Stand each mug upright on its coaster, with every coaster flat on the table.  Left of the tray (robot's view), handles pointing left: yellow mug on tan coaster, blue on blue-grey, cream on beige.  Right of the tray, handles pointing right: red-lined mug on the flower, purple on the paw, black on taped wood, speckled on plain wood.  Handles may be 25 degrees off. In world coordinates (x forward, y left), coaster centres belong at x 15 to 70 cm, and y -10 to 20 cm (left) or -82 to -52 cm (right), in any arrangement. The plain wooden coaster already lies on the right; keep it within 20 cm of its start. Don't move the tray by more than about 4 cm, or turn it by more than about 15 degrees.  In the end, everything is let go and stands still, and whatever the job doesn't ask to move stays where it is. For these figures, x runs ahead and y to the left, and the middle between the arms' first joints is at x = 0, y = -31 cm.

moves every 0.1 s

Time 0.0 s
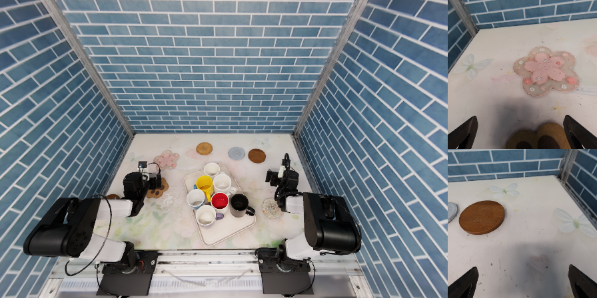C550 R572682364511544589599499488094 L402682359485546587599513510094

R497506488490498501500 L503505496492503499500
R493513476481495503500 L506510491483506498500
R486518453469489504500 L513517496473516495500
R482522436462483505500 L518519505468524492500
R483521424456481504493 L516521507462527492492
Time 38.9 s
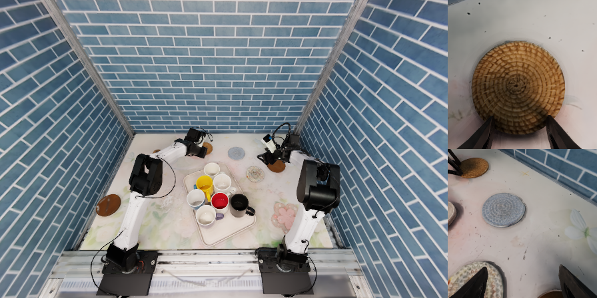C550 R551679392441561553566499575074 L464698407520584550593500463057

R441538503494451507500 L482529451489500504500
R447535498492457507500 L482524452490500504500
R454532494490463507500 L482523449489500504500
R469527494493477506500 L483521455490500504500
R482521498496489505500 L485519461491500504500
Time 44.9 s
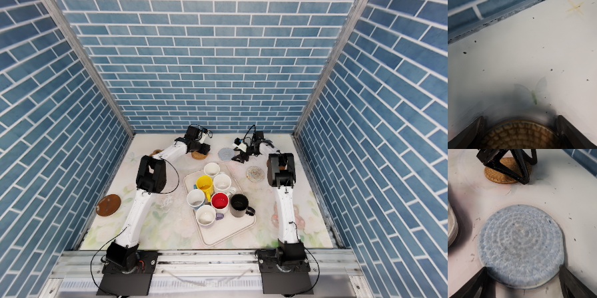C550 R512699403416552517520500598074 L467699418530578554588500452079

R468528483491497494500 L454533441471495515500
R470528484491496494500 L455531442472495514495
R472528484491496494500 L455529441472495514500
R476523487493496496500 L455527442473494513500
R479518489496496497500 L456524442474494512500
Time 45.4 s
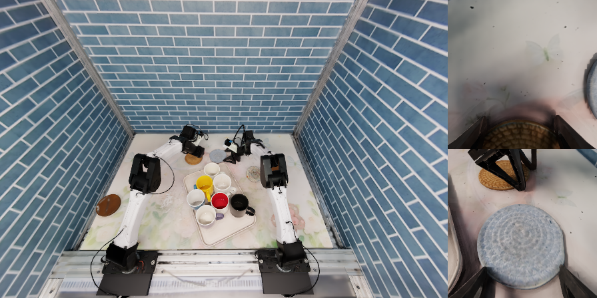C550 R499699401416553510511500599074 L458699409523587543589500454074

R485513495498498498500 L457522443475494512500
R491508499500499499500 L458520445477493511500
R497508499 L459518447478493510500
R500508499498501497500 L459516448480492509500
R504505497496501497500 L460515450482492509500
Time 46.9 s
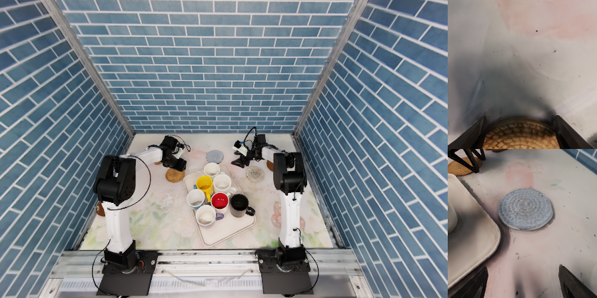C550 R516691389419553524531504595073 L433699379511595529595499470073

R564481476512532500500 L480508447492489503500
R562487467510531500500 L483508447492489503500
R563489464509530499500 L485508446492490503500
R564489461507528498500 L487508446492490503500
R565491459506525497500 L488508445492491503500
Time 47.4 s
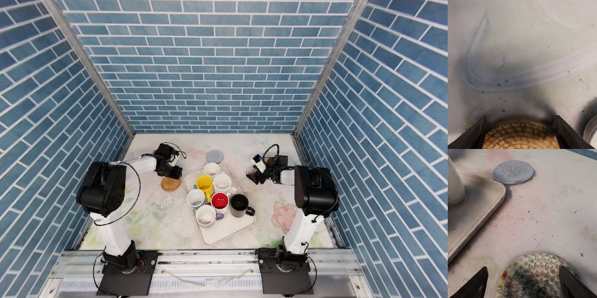C550 R539692368432554550562505579073 L429699366508595530598499479073

R555494466506520496500 L490508444492491503500
R546498472506515496500 L491508444492492503500
R530503485505509496500 L492508444492493503500
R519506493505506496500 L491508445492493502500
R509503498504503497500 L491508445492493502500
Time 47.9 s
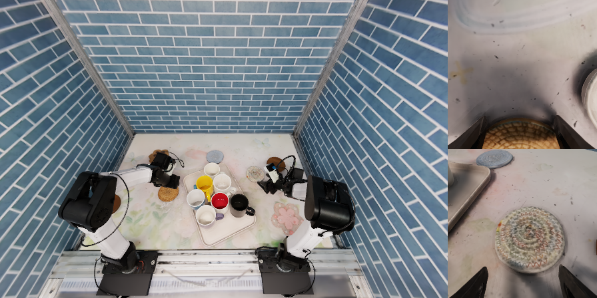C550 R552693358441554560573505568073 L428699352506596529599499484073

R505504497502502497500 L491508445492493503500
R505504497501502498500 L492508444492494503500
R505504497501502498500 L492508444492494503500
R505504497501502498500 L490508443492494503500
R505504497501502498500 L490508444492494503500
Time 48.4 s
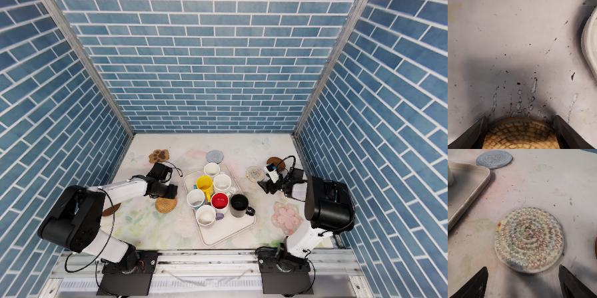C550 R553693358441554560574504568073 L428699338505596528599498488073

R505504497501502498500 L489508444492494503500
R505503498501502498500 L489509444492494503500
R504501500502501497500 L489508450493494503500
R503500501502501498500 L490507456494495503500
R502499501 L491506466495496503500
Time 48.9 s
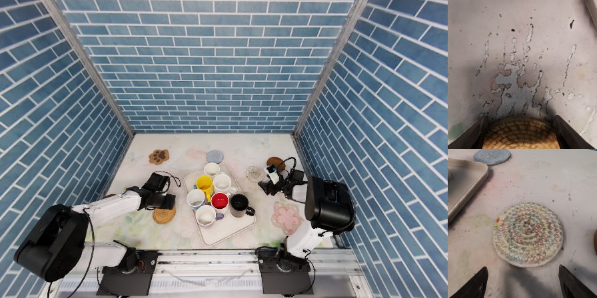C550 R554694357443555561575503567073 L429699326506596528599497490073

L492506473496497503500
L491507477495498504500
L491507479495499504500
L489504480494499505500
L488500480493499506500
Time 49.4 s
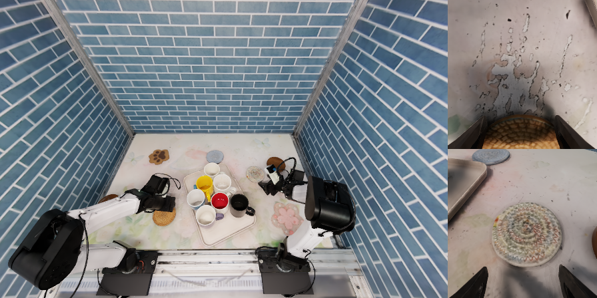C550 R554694357444555562575502566073 L429699324507596528599496490073

L489491483494498505500
L491482488496498504500
L492483491497498504500
L492490490497499504500
L491499486496499505500
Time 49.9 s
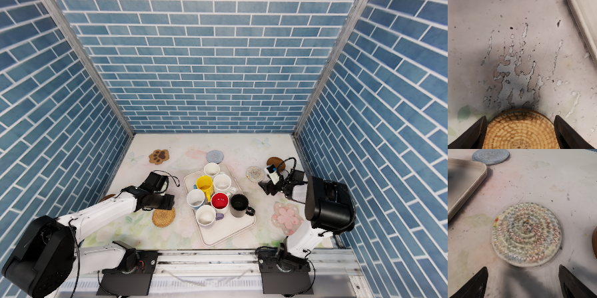C550 R554694357444555562575502566073 L429694324506596528599496490073

L490502485495498505500
L491501488496498504500
L491501489497498504500
L493501491498499503500
L494501493499499503500
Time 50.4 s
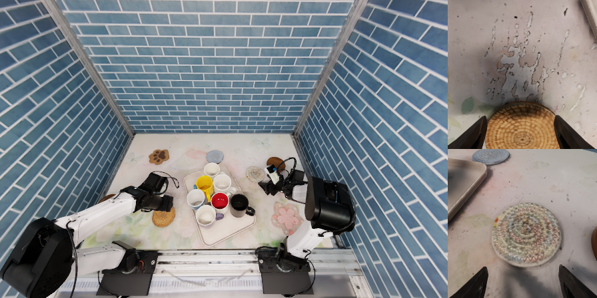C550 R554694358444555562575502566073 L428693322504597525600498491073

L496503495
L497504495
L498504496
L499503497
L500502498
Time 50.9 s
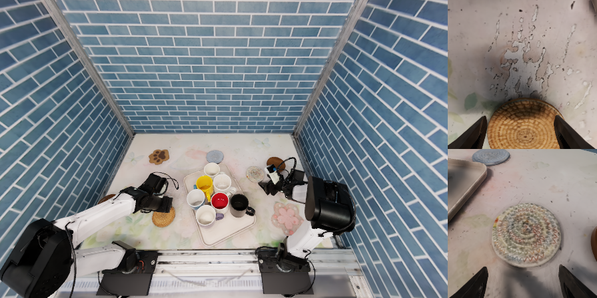C550 R554694358444555562575502566073 L427694321502597525600500491073

hold
hold
L500494500498501500500
L500487501496503501500
L512480532502509500500
L525474567509515497500
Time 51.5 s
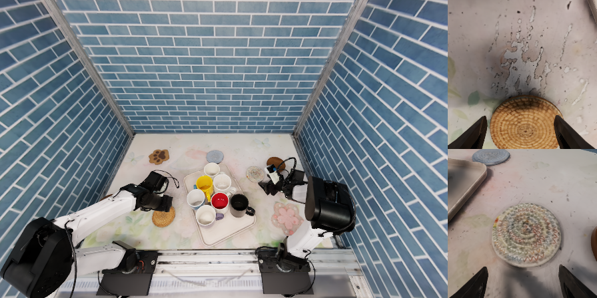C550 R554694358444555562575502566073 L428691323501597523599501488073

L537478589514519495500
L542483596517521494500
L547485593519523493500
L551485592519525492500
L554484589520526491500
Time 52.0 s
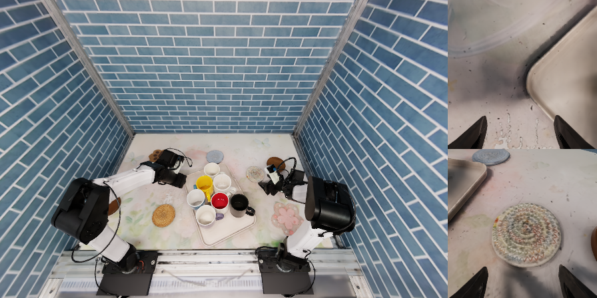C550 R554694358444555562575502566073 L442688356512593535594501466073

L556484587520526490500
L557484583519527488500
L558485581519527487500
L561486578518528486500
L563487574517528485500
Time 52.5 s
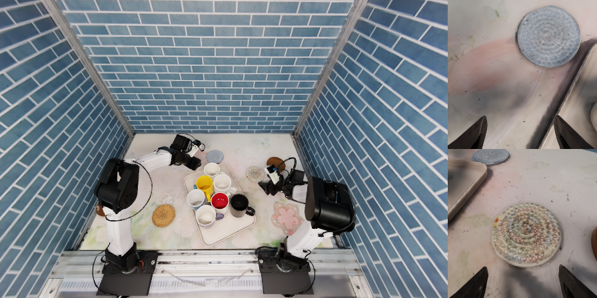C550 R554694357444555562575502566073 L461688385533584544580499441073

L567487567516527484500
L570488561516525483500
L567489542516517485500
L564490525516509487500
L546499506510506492500
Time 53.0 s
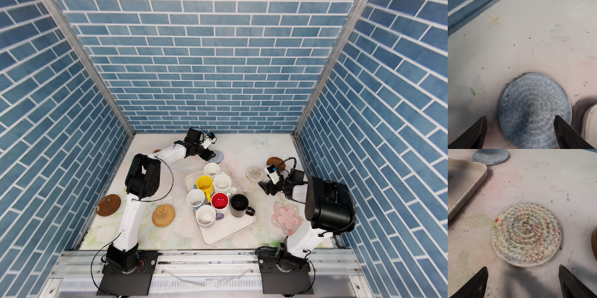C550 R554694357444555562575502566073 L480690402551573545568498427073

L530504503506505494500
L512503507505503496500
L502503510504501497500
L500500511504501497500
L501498510504501497500
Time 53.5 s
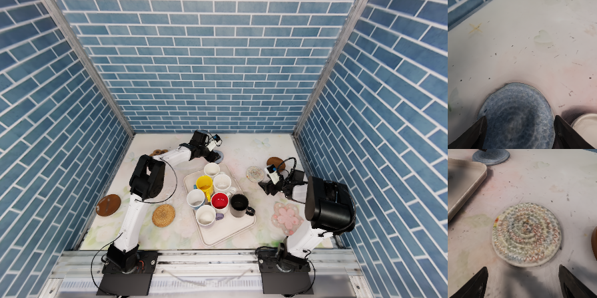C550 R554694357444555562575502566073 L488691400554571545565498424073

L501498510504501497500
L501498510504501497500
L501498509504501497500
L502497506503501497500
L504495504502502497500
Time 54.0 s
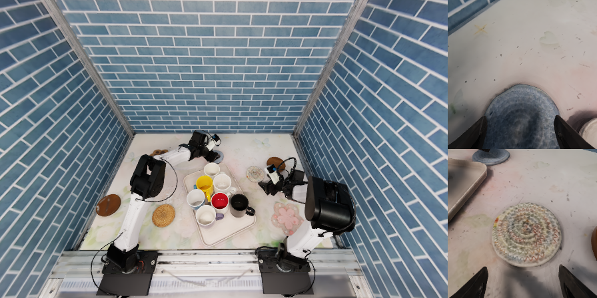C550 R554694357444555562575502566073 L487692403555569547565499424073

L505494501
L504496500
L502497501
L501497501
L501498501
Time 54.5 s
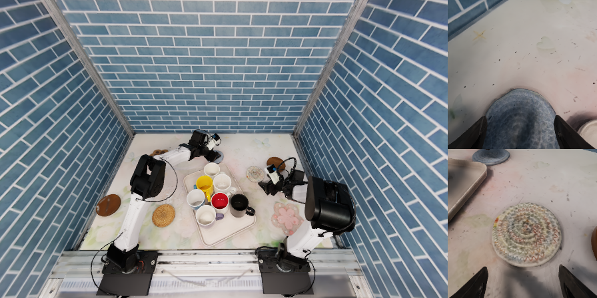C550 R554694357444555562575502566073 L488691403557568547564498423073

hold
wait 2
L499502499
L499502499
R502503504502499498500 L504507502498499502500
R505506508504499497500 L509512506497498503500
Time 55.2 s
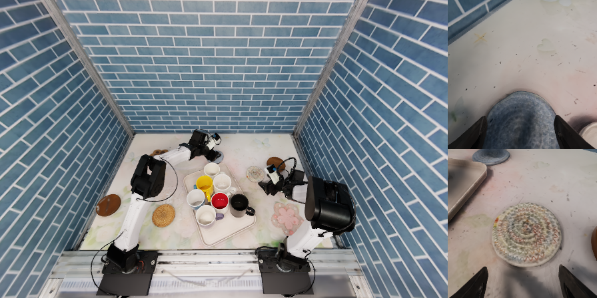C550 R554694358444555562575501566073 L489690404557567547564499423073

R505510508504500498500 L514517511496498503500
R505514508503500498500 L516522511495498504500
R503516507 L517524509495498504500
R502516505 L517524507495498504500
R502515504502500499500 L512517507498498501500
